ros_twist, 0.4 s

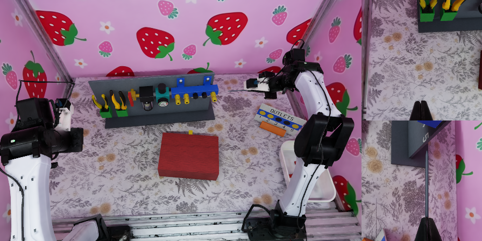R 489 -282 192, 41 56 -72, 87 1 50, 3. L 252 345 263, 49 0 -87, 0 -100 0, 0. Camera -90 42 874, 55 -4 -84, -5 -100 1

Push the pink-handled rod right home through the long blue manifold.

right_twist: {linear: {x: 0.013, y: 0.052, z: 0.005}, angular: {x: 0.01, y: -0.01, z: 0.02}}
right_gripper: {position: 0.000}
left_twist: {linear: {x: 0.000, y: 0.000, z: 0.000}, angular: {x: 0.00, y: 0.00, z: 0.00}}
left_gripper: {position: 0.000}
